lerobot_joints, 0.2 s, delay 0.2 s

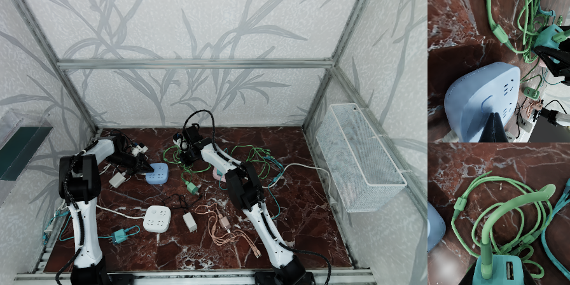R joints 34 150 130 -37 -9 -11, 516 62 37, 36 43 -83, 73 -68 -4, 40. L joints 5 137 104 -61 49 5, 446 213 44, 1 -76 -65, 2 -65 76, 0. Camera -113 -64 902, 64 -1 -77, -1 -100 0
{"right_j1.pos": 33.7, "right_j2.pos": 149.8, "right_j3.pos": 130.1, "right_j4.pos": -36.8, "right_j5.pos": -9.4, "right_j6.pos": -11.1, "right_grip.pos": 43, "left_j1.pos": 5.1, "left_j2.pos": 137.5, "left_j3.pos": 104.4, "left_j4.pos": -61.5, "left_j5.pos": 49.0, "left_j6.pos": 5.3, "left_grip.pos": 0}

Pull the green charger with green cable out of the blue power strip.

{"right_j1.pos": 33.9, "right_j2.pos": 152.0, "right_j3.pos": 131.3, "right_j4.pos": -37.2, "right_j5.pos": -6.7, "right_j6.pos": -9.8, "right_grip.pos": 69, "left_j1.pos": 5.3, "left_j2.pos": 136.4, "left_j3.pos": 105.7, "left_j4.pos": -64.0, "left_j5.pos": 48.5, "left_j6.pos": 5.6, "left_grip.pos": 0}
